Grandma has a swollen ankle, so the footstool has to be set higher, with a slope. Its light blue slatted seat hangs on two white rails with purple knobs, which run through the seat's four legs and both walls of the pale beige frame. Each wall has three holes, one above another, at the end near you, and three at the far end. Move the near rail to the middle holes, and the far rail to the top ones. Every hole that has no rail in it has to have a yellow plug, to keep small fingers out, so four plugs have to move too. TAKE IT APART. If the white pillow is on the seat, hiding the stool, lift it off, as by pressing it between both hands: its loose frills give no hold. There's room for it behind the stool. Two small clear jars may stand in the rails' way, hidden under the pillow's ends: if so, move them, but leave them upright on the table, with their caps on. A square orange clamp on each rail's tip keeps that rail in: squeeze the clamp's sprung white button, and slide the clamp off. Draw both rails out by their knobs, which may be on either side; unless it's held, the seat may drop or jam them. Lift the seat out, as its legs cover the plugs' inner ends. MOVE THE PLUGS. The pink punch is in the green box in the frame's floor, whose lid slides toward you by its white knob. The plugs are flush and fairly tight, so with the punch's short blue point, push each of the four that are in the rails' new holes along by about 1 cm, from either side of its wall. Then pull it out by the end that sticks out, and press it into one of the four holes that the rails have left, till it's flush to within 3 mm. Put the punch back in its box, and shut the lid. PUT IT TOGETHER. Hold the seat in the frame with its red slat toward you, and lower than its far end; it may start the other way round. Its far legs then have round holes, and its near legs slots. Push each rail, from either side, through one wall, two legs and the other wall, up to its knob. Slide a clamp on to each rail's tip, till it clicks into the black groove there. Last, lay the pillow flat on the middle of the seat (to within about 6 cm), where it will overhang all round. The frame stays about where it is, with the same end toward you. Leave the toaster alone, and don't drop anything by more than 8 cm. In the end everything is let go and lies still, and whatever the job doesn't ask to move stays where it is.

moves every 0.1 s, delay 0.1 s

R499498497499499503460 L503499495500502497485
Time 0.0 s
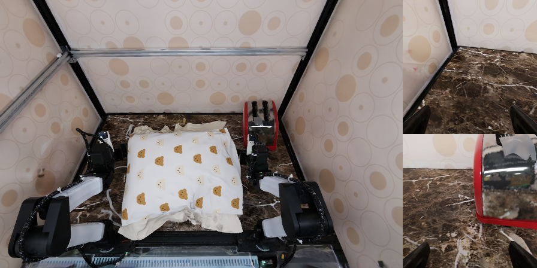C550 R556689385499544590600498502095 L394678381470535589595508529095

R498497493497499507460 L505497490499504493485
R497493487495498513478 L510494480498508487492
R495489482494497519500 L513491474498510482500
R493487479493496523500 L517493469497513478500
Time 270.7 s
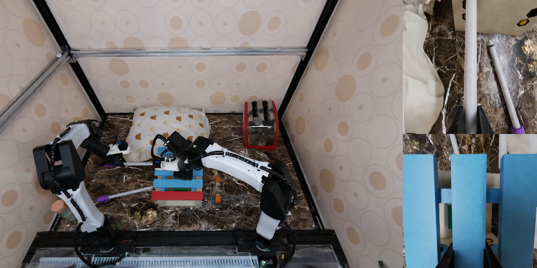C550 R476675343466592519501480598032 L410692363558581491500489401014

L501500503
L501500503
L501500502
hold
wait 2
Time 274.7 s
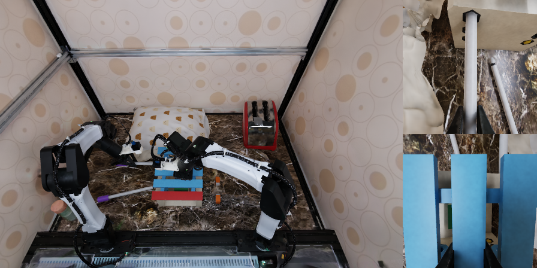C550 R476676343466592519501480598032 L423692363557582491499490400015

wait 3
L506499501
L510498501500499498500
L513498501
L514498500500499497500
L513497501
L512497501
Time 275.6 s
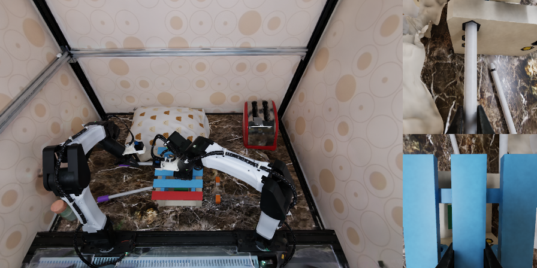C550 R476675343466592519501480598032 L427692363558581491499490401015

L513497501
L512497501
L513497501
L512497501
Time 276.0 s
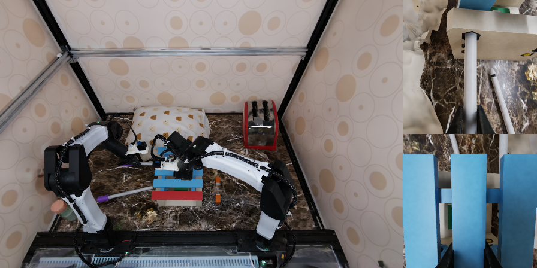C550 R476675343466592519501480598032 L431692363558581491499489401015

L512497501
L511497501
L511498500
L511498500
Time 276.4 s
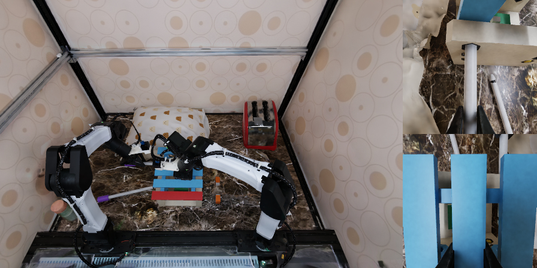C550 R476675343466592519501480598032 L434691363559580491499489401015

L509499500502500501500
L508500500501500502500
L505500500
hold
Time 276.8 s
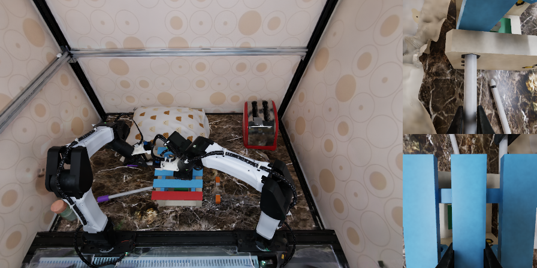C550 R476675343466592519501480598032 L437691363559581491499490401015

L499500500501500502522
L498500500501500502522
L497500501501500502513
L494501502
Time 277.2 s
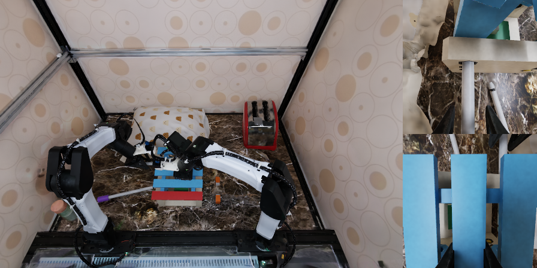C550 R476675343466592519501480598032 L439691362559580490498490401035

L494501502
L494501502
L488500500499501498510
L482499497498502493510
L473499498496501489506
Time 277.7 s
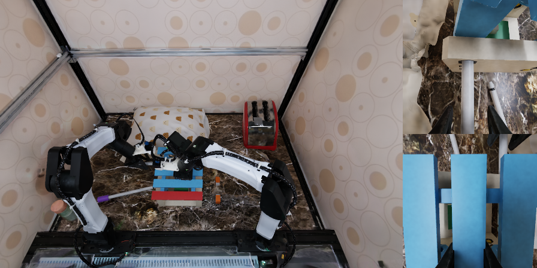C550 R476675343466592519501480598032 L438691362559580491498490401040

L473499499495501486500
L483500499496502488500
L487500499496502488500
L489499499497502489500
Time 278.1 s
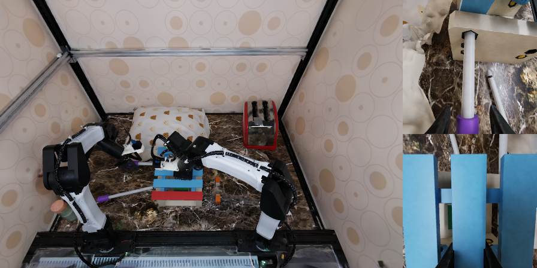C550 R476675343466592519501480598032 L428691362566574490500487401046

L488500502497501490500
L488502501496500491500
L494501500497501493500
L496501500497501494495
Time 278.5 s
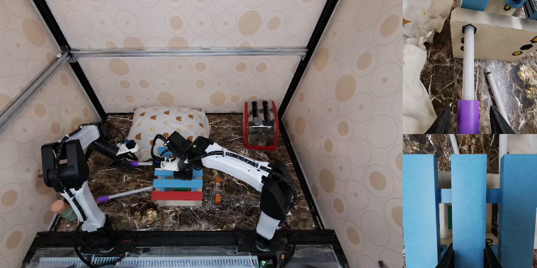C550 R476675343466592519501480598032 L423691362571570489499485401046

L496501501497501494495
L493501502497500494495
L492503502496499494495
L492502501496499494500
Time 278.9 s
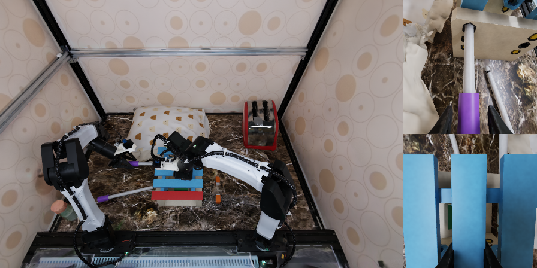C550 R476675343466592519501480598032 L421691363573568489499485401040

L495502501496499494500
L498501501497500495500
L500501500497500496500
L501501500497500496500
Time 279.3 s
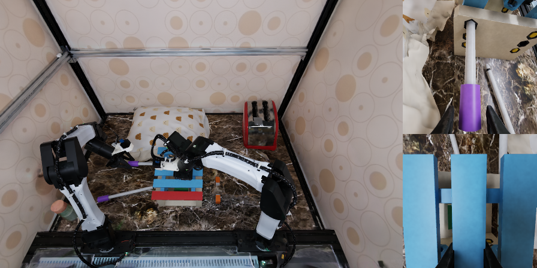C550 R476675343466592519501480598032 L419691363574566489499484401037

L501502500497500496500
L501502501497500497500
L500502501498500497500
hold
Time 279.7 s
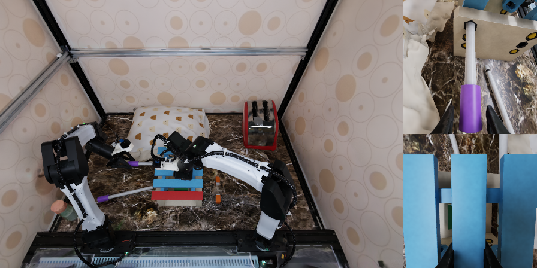C550 R476675343466592519501480598032 L420691363576564487499482402037

hold
hold
hold
hold
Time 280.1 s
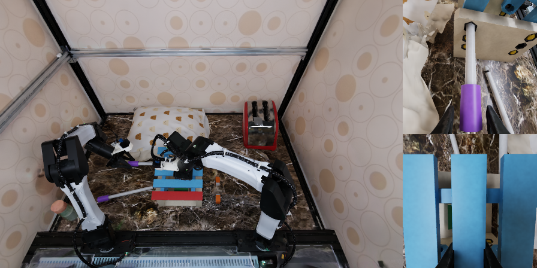C550 R476675343466592519501480598032 L420691363577563487498482402037

hold
L500501500500500501495
L500501500500500501495
L500500500500500501495
L500500500500500501495
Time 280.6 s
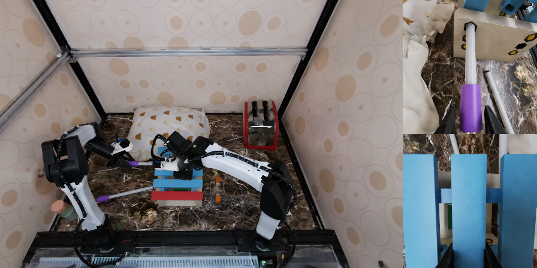C550 R476675343466592519501480598032 L420691363577563487498482402032

L500500500500500501495
L500501500500500501495
L500500500500500501495
L500500500500500500495
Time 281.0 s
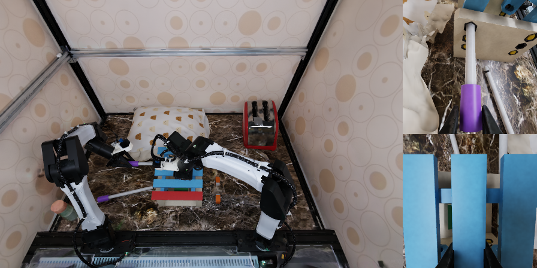C550 R476675343466592519501480598032 L420691363577563487498482402025

L500500500500500500495
L500500500500500500495
L500501500500500500495
L503499501500500500509
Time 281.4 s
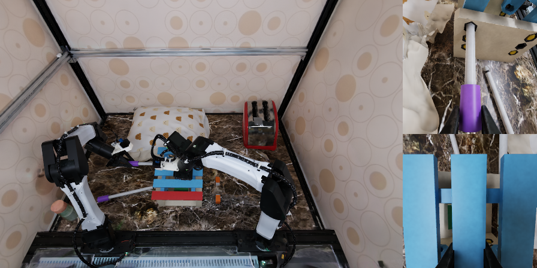C550 R476675343466592519501480598032 L420691363577563487498482402024

L506498501
L509498501500499499500
L511497501
L513497501
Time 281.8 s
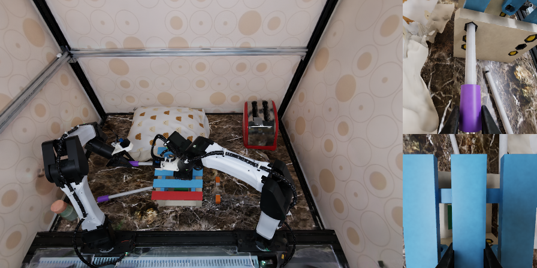C550 R476675343466592519501480598032 L420691363577563487499481402024

L513497501
L513496501
L515496501
L517496501
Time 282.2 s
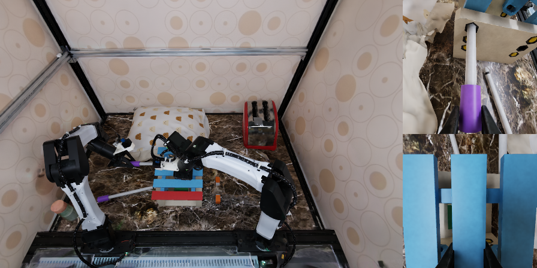C550 R476675344466592519501480598032 L421692363576563487500480402024

L519496501502500498500
L521495501502500497500
L523495501502501496500
L525495501502501495500
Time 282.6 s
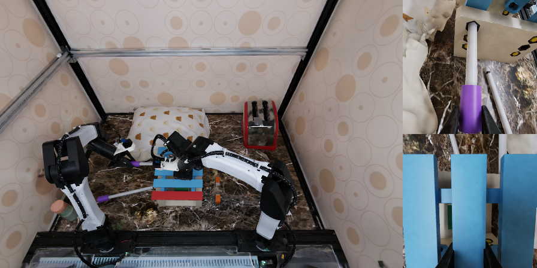C550 R476676344466592519501480598032 L421692363575565488501480402025

L527495500501501495500
L529495499501501494500
L530495499500501494500
L531495498499501493500
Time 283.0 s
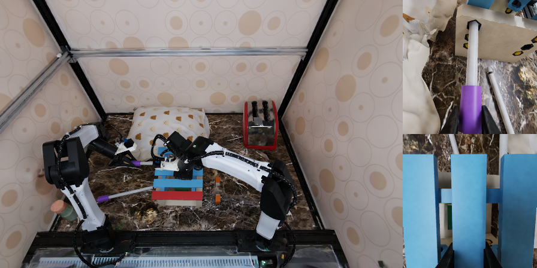C550 R476676344467592520501479598032 L422692364573567489501482402025

L532494497499501493500
L534494497499501492500
L536494497499501491500
L539494496499502491500
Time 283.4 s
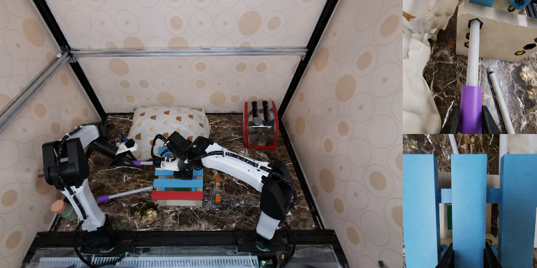C550 R476676344467592520501479598032 L422692364572569490503483401025

L541494496499502490500
L542494495498502489500
R498500499 L543494494497502488500
R497500499 L542494493497503489500
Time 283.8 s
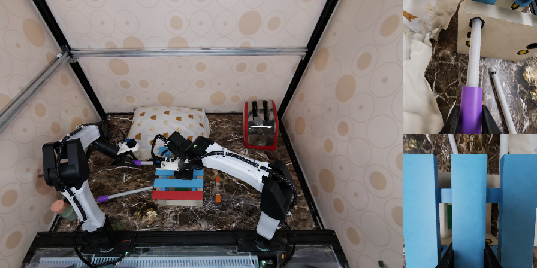C550 R477676344467592520502479598032 L423692365570571492503485401025

R497500499 L542495492496503489500
R497500499 L542495492496503489500
R497500499 L542495492496503488500
R497500499 L541495492496503487500
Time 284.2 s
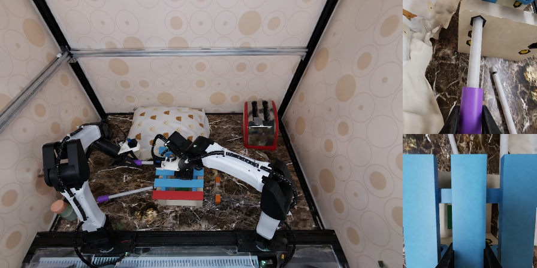C550 R477676344468592520502479598032 L424692365569572492504485401025

R497500499 L541495492496503487500
R497500499 L541495492496503486500
R497500499 L541495492496503486500
R497500499 L541495492497504486500
R497500499 L541495492496504486500
R497500499 L541495492497503486500
R497500499 L541495492497503486500
R497500499 L541495492496503486500
R497500499 L541495492496504486500
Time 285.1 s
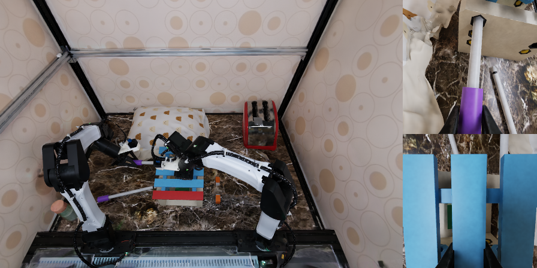C550 R477676344468592520502479598032 L424692365568573492504485401025

R497500499 L541495492496504486500
R497500499 L500500500500500500500
R497500499
R497500499 L502500500
R497500499 L503500500
R499500499500500502490 L503499500500501498500
R501500499500502502490 L503498500499502497500
L503498499499503495500
L503497499498503494500
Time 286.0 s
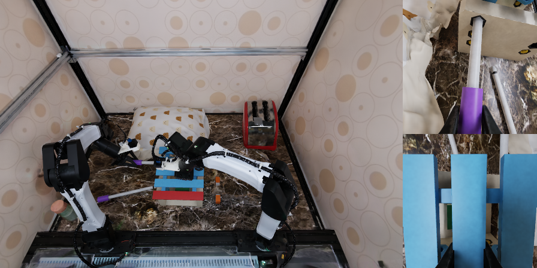C550 R477676344467592521502479598032 L424692365568572492504485401025

L503497499498503493500
L503496499498503492500
L504496499498503491500
L505495499498502491500
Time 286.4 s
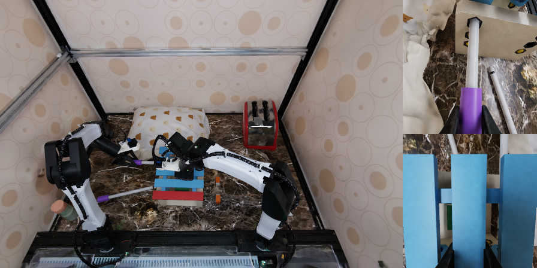C550 R477676344467592521502479598032 L424692365570571488500484401025

L504494499498502491500
L504494499498502491500
L504494499499501492500
L504495499499501494500
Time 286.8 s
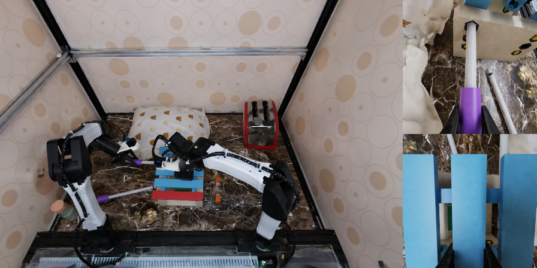C550 R477676344466592521503479598032 L424692365573567485496482402024

L504495499500500495500
L504495499500500495500
L503496499499500496500
L503497499499500496500
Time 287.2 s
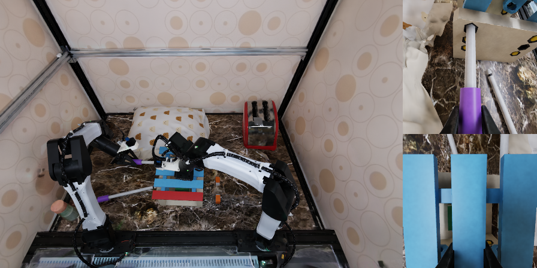C550 R477676344466592520503479598032 L424691365574566485495482402024

L503497498499500497500
L503497498
L502497499
L501498499
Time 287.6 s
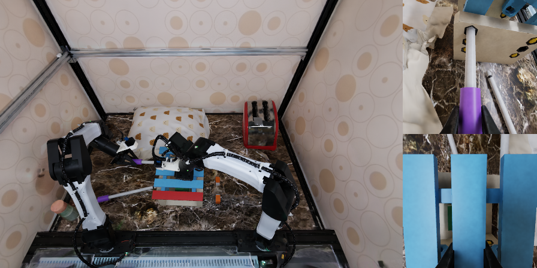C550 R477676344466592520503479598032 L424691365576564485495482402024

L501498499
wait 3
L503499500
L506498500500499499500
L509498500
L511498499
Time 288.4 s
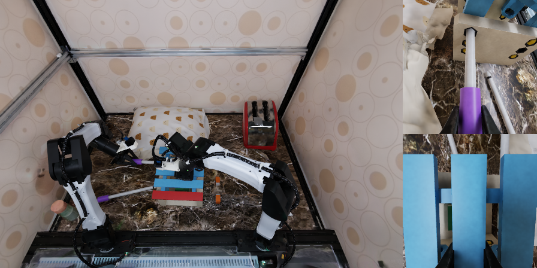C550 R477676344466592520503479598032 L424691365576563485496482402024

L512498499
L511499499
L510499499
L508499499
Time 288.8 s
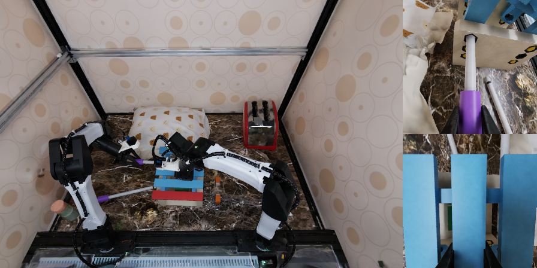C550 R477676344466592520503479598032 L427690365578561484496480402024

L507499499
L508499499
L508499499
L508500499503501502500
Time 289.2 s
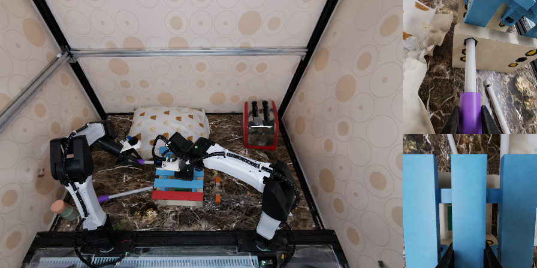C550 R477676344466592520503479598032 L429690365578560484496479402024

L506501499503501503500
L504502498503501503500
L502502498503501504500
L501502499503501504500
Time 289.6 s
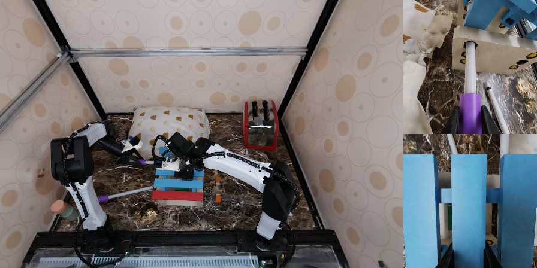C550 R477676344466592520503479598032 L431690365578560484496479402024

L501502499503501503500
L501502499503501503500
L501502499503501503500
L501501499502501503500
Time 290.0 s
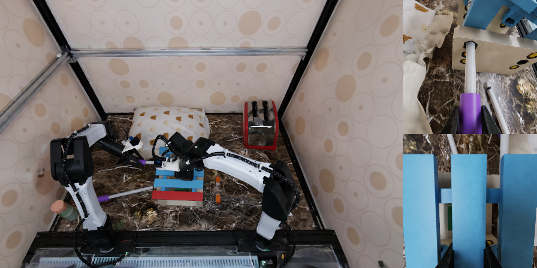C550 R477676344466592520503479598032 L431690365578561485497480402024

L500502499501501503500
L499502499
L499502499
L499502499
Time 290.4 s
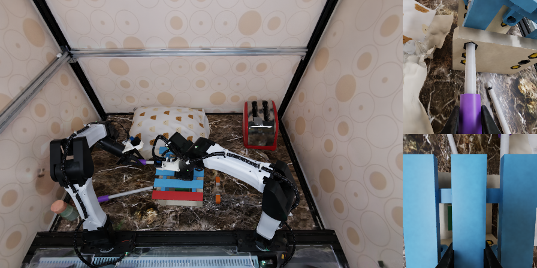C550 R477676344466592520503479598032 L431690365577562486497482402024

L498502499
L498502499
L498502499
L501501500
L504500501
L507499500499500499500
L510498500
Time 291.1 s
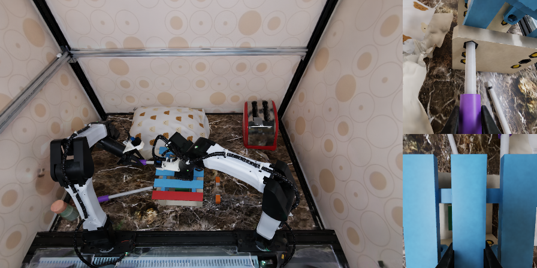C550 R477676343466592520503480598032 L431690365576563485496481402024

L511497500
L511497500
L510496500
L511496500500499497500
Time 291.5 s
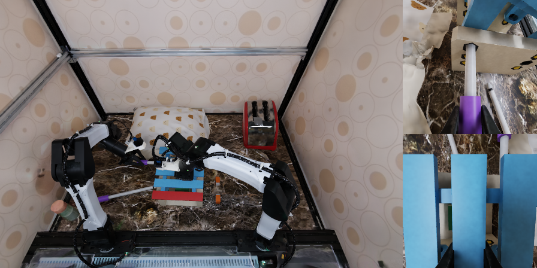C550 R477676343466592520504480598032 L433691365575564485496481402024

L512496500500499497500
L512496500500499496500
L512496500499499496500
L512496500499499496500
